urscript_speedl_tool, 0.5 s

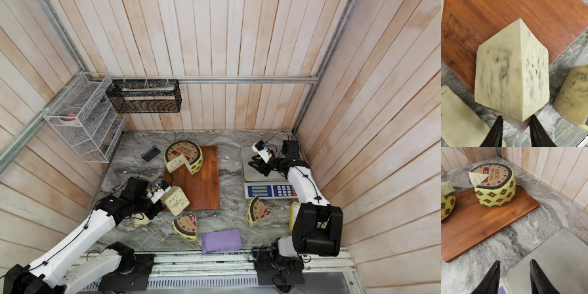R 149 693 484, -72 50 48, 56 1 83, 31. L -257 780 314, 35 86 37, 74 -1 -67, 32. Camera 890, 0 77 63, 100 0 0

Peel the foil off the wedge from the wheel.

speedl(in_tool([0.000, 0.000, 0.000, 0.00, 0.00, 0.00]), a=5) # right
rq_move(175) # right
speedl(in_tool([-0.001, 0.000, -0.001, 0.00, 0.01, 0.00]), a=5) # left
rq_move(171) # left
